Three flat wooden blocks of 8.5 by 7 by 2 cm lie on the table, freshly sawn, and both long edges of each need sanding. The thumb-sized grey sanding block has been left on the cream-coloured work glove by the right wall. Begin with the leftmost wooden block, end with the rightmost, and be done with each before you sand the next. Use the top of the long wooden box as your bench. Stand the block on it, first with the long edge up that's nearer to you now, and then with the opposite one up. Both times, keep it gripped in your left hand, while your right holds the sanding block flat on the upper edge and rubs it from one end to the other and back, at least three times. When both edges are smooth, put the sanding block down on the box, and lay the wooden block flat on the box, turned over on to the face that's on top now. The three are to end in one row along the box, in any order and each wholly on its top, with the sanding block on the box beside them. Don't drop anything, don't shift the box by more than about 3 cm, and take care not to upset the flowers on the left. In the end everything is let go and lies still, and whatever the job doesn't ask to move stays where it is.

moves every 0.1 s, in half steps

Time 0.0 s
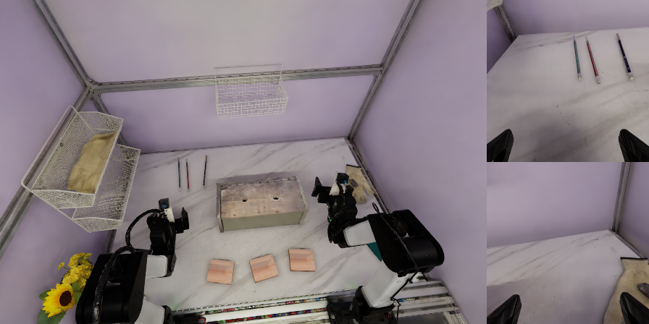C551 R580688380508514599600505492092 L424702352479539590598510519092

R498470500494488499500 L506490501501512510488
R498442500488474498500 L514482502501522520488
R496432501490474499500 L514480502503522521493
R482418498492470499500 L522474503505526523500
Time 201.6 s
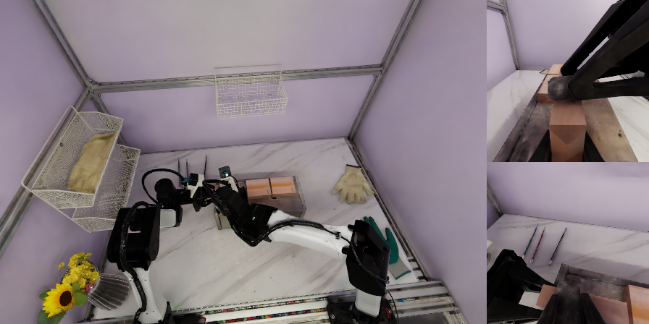C551 R480663357469541586594499534022 L477676356599500512512500401021

R553524513495500493490
R547522514495500493490
R543520513495502493490
R541518513495502493490
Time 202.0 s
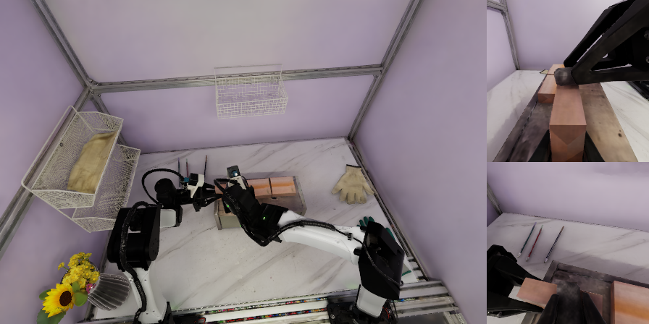C551 R485663357468542585593500536022 L477676356599500512512500401021

R538518515495504493490
R532516514497504494490
R532510514497504492490
R534500514497504492490
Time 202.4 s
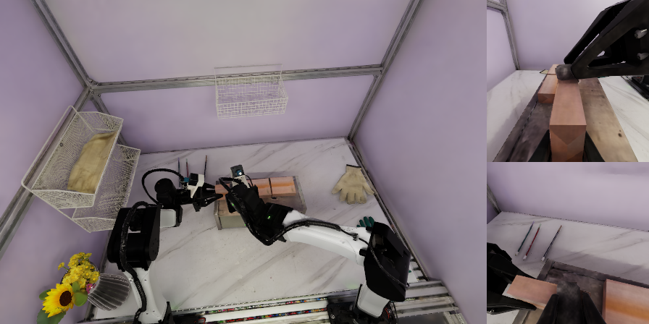C551 R488663358467542585593499536022 L477676356599500512512500401021

R530502514497506494490
R523502511497506496490
R513502508
R511500507
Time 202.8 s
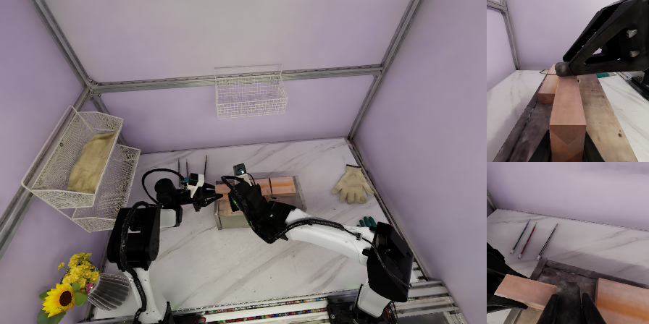C551 R490663358469544584593498536022 L477676356599500512512500401020

R511500507
R511500507
R511500507
R509500507
R509500507
R507500507
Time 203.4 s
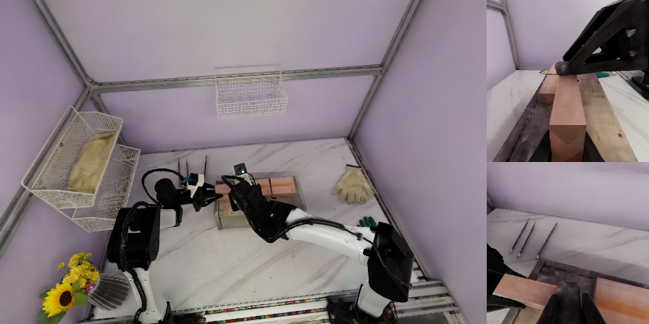C551 R491663358469544584594498535022 L477676356599500513513500401020

R505500507
R505500505
R503500504
R501500504
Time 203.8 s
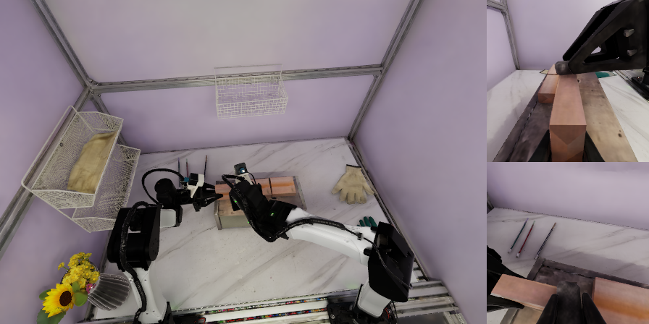C551 R491663359470545584594497535022 L477676356599500513513499401020

hold
hold
R504492502
R506484503
R518472504
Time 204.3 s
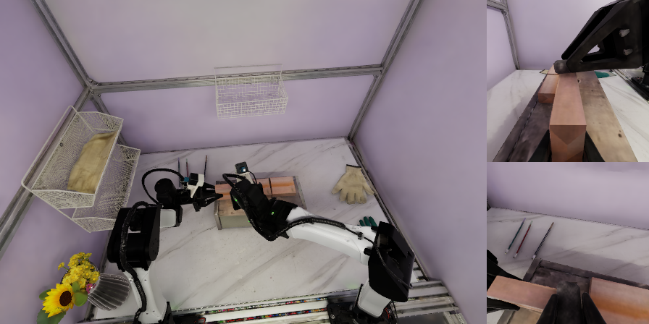C551 R493663360472546584594497533022 L477676356599500513513499401020

R524458501
R542450501 L500494498494502501490
R549444496505492507490 L500486498490504501490
R522448487507486509490 L502468498482506500490
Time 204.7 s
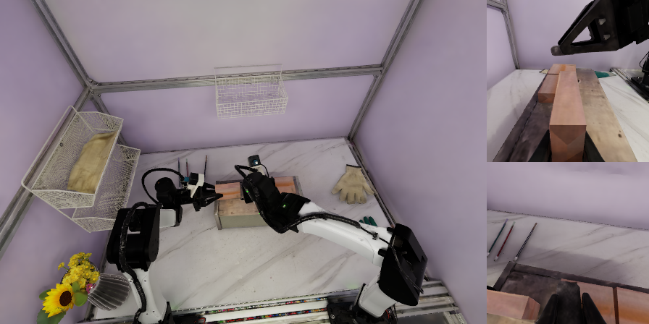C551 R505659363480547586596494526022 L477676357599500512512497401020

R490464481505482509490 L502452498476508499490
R462480479503480508490 L501428496470510496490
R454490478501480508490 L501404492468514496490
R454488480503480508490 L502408488436512494490
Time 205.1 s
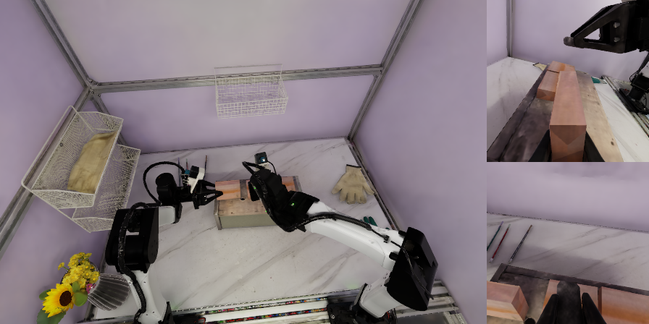C551 R508657363480547586596494526022 L477675358599501510510471405020

R454488480503480510490 L502410488410510493490
R458486483505484511490 L501412492390506492490
R469486488505488509490 L501416494378504491490
R482488496503494506490 L501418496372504492490
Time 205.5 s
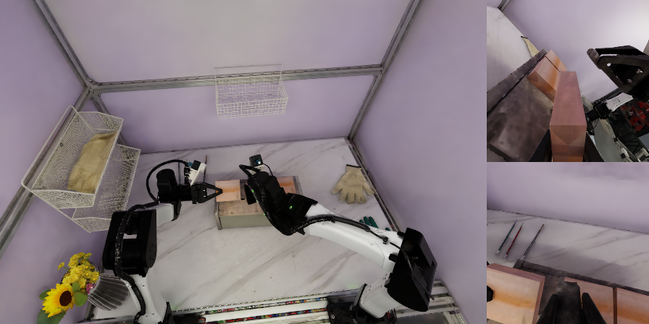C551 R503657361472546584594496533022 L478674357600502507506417444020

R494490501 L501420494370502492490
R500492502 L501418496370502492490
R502494502 L501416496370502492490
R504496502 L498414498370502492490
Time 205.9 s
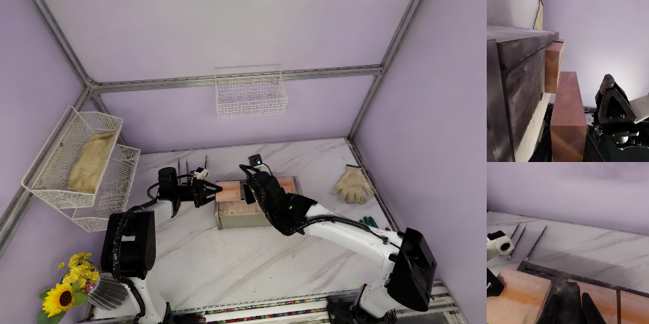C551 R502656361471545584594497534022 L478674357600502507501402520020

R504496502 L500416498370502490490
R504496501 L501416496368502489490
R502496500 L501416496368502489490
R502496500 L501416496368502489490
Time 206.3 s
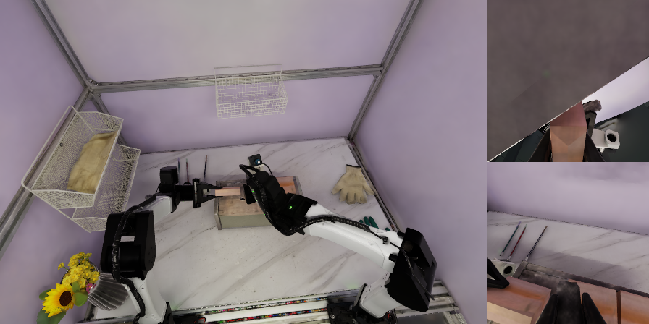C551 R502656361471545584594497534022 L478674357600502506496445584020

R504496501 L501416496368502489490
R504498501 L501430496406500492490
R502496500 L501452494440500496490
R494496499 L501488490462500499490
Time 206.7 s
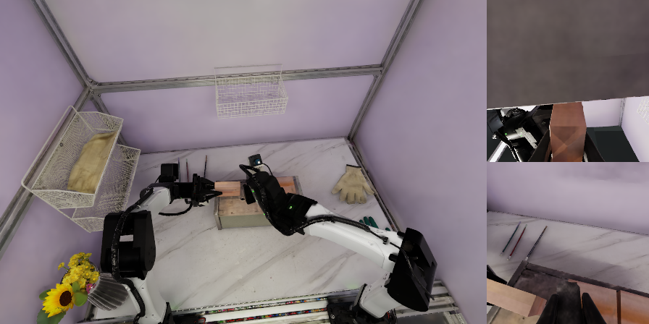C551 R502656361471545584594497534022 L478671356600503505495495600020

R484496496 L501508496473498503490
R469494494 L500516502490500503490
R455494490 L499518504
R462506495 L501512506505500505490
